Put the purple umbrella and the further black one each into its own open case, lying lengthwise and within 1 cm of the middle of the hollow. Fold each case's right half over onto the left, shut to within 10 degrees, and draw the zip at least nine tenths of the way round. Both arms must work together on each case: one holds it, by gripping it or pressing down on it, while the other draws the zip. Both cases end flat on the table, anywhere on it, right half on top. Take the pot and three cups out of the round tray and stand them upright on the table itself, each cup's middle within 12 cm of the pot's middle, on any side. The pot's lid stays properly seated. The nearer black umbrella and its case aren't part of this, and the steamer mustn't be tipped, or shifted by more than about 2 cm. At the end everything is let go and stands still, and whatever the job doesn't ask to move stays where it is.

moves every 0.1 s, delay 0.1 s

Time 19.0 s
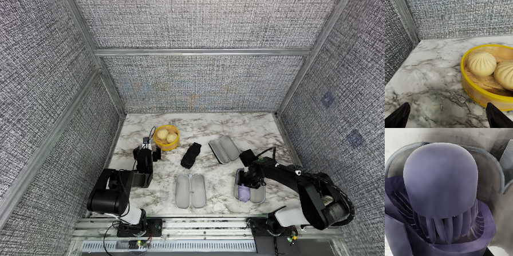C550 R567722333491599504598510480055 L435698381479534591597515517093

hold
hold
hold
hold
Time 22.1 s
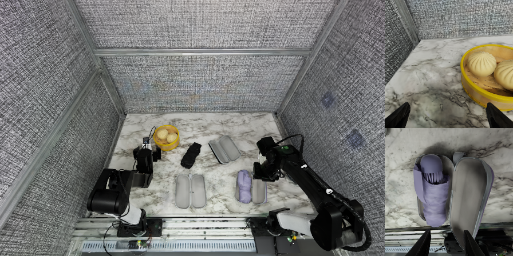C550 R579694331493600504597508479038 L435698381479535591597515517093

R553503475501501523492
R541524474500496523492
R519542478501489521492
R495559487501484518492
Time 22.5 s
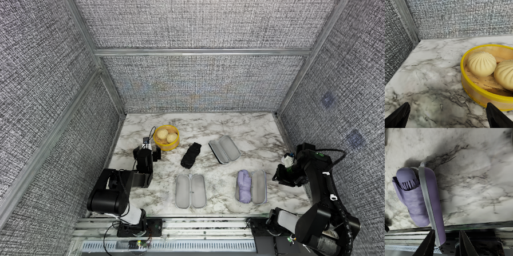C550 R599696327477597510590525465027 L435698381479535591597515517093

R492563496504488514492
R494553503506492509492
R497543506507495506492
R496525509507497503492
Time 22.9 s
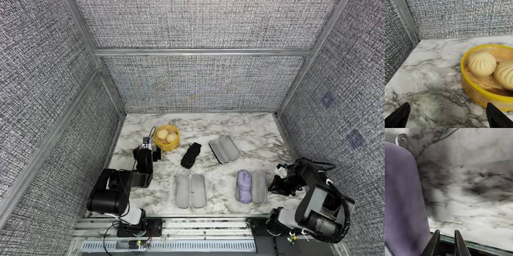C550 R597714323463593505589538474016 L435698381479535591597515517093

R491514507505498502494
R482500506503499503495
R474491503500500503495
R469483502499502503495
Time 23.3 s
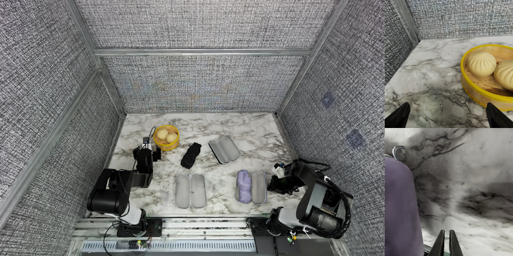C550 R595717326463592510590538479004 L435698381479535591597515517093

R467479500497504502500
R469478499495505500500
R471479499494506498500
R475483498492506495500
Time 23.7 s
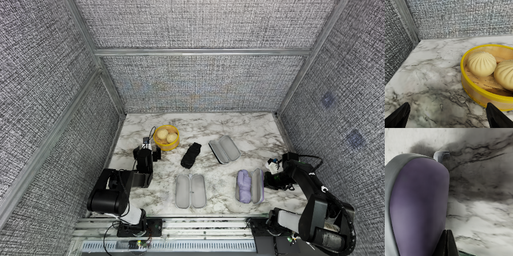C550 R586710329465593513592537484000 L435698381479535591597515517093

R478488497491507492500
R475495499491508488500
R473501501492509486500
R472509503492509483500
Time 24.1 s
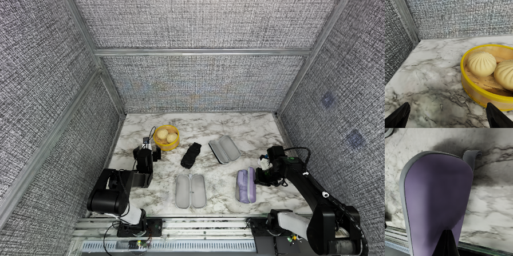C550 R576705330473596508595528484000 L435698381479535591597515517093

R474515506493511481500
R479521509495511481500
R483524511498511482500
R492522510499510485500
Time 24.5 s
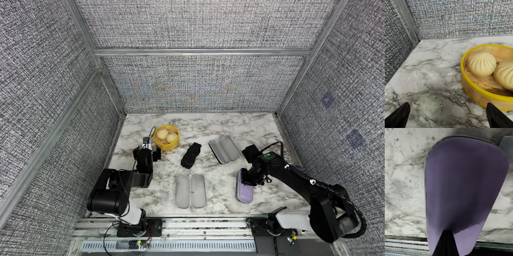C550 R565710330489599500598511483000 L435698381479535591597515517093

R497518509501508488500
R502510507502507492500
R505507505501505494500
R506507503500504495500
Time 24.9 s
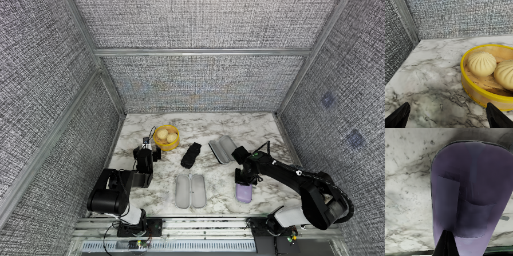C550 R562713332498600500597502478000 L435698381479535591597515517093

R506507503500503496500
R506507502500502496500
R506507502500502496500
R506507502500501496500
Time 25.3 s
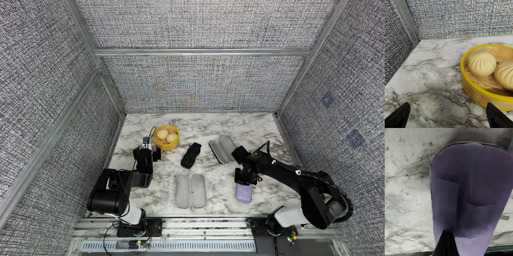C550 R562713332498600500597502476000 L435698381479535591597515517093

R506506502500501496500
R506506501501501496500
R506506501501501496500
R506506501501501496500
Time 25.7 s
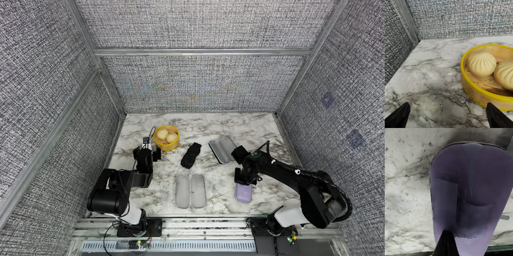C550 R562713332498600499597501475000 L435698381479535591597515517093

R506506501501500497500
R506506501501500497500
R501495505501501497500
R496484508
R484465516501502499500
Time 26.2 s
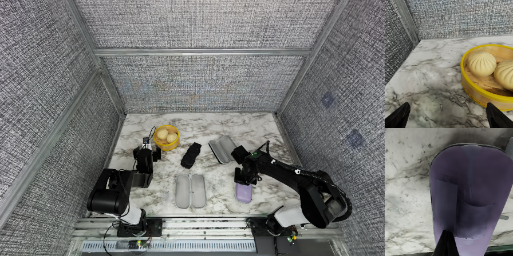C550 R562713333499600500597501475000 L435698381479535591597515517093

R473449519500503501500
R460457524499505502518
R454473524497507502518
R450493524494509502529
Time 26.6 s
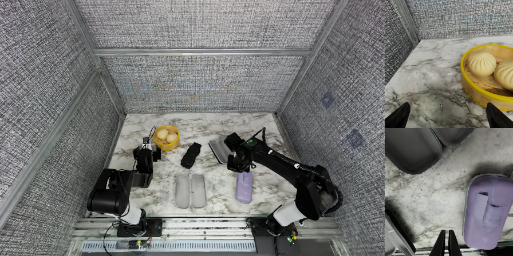C550 R549699346495600508596507473011 L435698381479535591597515517093

R447500526494510503517
R444500531496510504526
R442498533498510505517
R441498533498510506526
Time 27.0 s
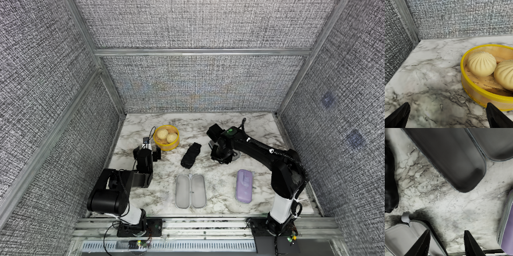C550 R530698359493599508594509466045 L435698381479535591597515517093

R442500532497510506517
R444509530497510505518
R446517528496509504510
R460525518495508502506
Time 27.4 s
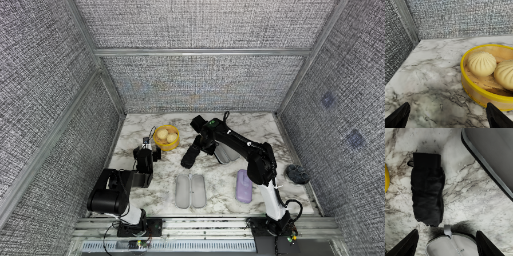C550 R509699374486598513589518458072 L435698381479535591597515517093

R471527511495506502500
R489519499494504500500
R496508496495502500500
R499501494496501500500
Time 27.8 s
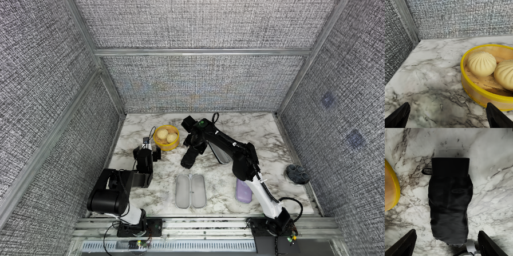C550 R500707380485598512586519453074 L435698381479535591597515517093

R500499494497500500500
R501502493497500500500
R501503493497500499500
R501503493497500499500
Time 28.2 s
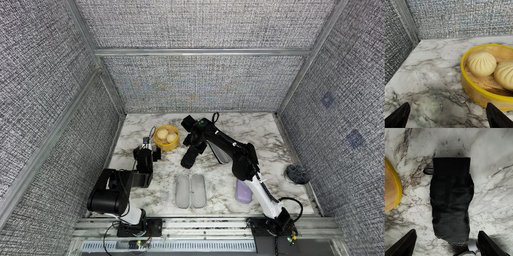C550 R499706380484598512586519452074 L435698381479535591597515517093

R501503494
R501502496
R500502498
R501502499
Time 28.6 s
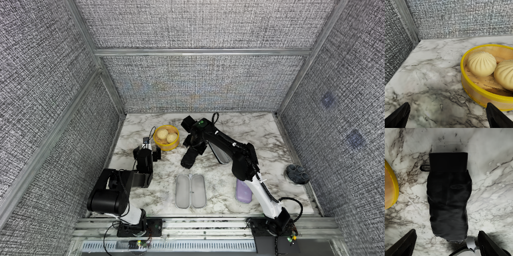C550 R500706379485598510586518452074 L435698381479535591597515517093

hold
hold
hold
hold
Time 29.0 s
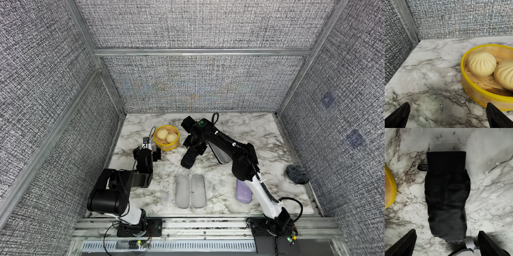C550 R500707378486599509586517451074 L435698381479535591597515517093

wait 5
R498504503
R496510504
R493519507
R491529509500501501500
R492532507
R493529506
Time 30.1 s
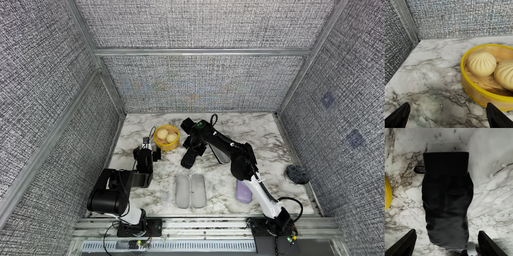C550 R499712379486599509586516451074 L435698381479535591597515517093

R493525504
R492523505
R493521504
R494520504
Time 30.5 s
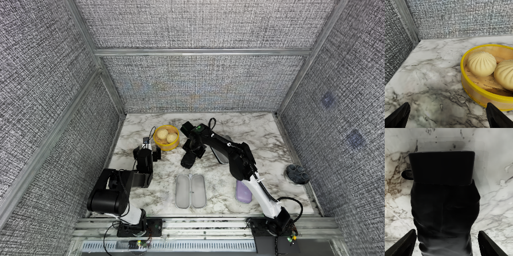C550 R498719379486599509585516451074 L435698381479535591597515517093

R495514503
R496509503
R497506502
R497506501
